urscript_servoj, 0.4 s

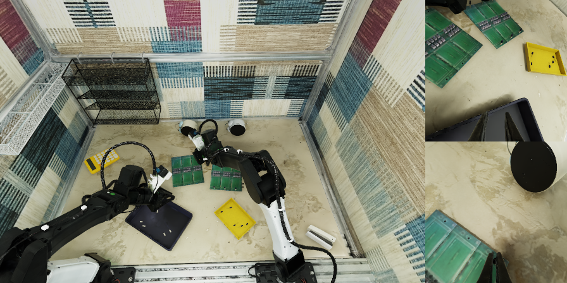R joints 30 130 89 0 -9 -8, 506 1 37, 56 49 -66, 65 -76 0, 4. L joints -25 72 36 -13 31 6, 251 94 104, 29 -70 -65, -73 -60 32, 19. Camera -127 -61 884, 63 -1 -77, -3 -100 -1
servoj([0.5150, 2.2707, 1.5447, -0.0056, -0.1537, -0.1479]) # right
rq_move(245) # right
servoj([-0.4418, 1.2619, 0.6266, -0.2192, 0.5347, 0.1121]) # left
rq_move(202) # left

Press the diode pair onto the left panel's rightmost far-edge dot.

servoj([0.5149, 2.2907, 1.5461, -0.0045, -0.1584, -0.1470]) # right
rq_move(255) # right
servoj([-0.4418, 1.2634, 0.6266, -0.2183, 0.5347, 0.1121]) # left
rq_move(204) # left
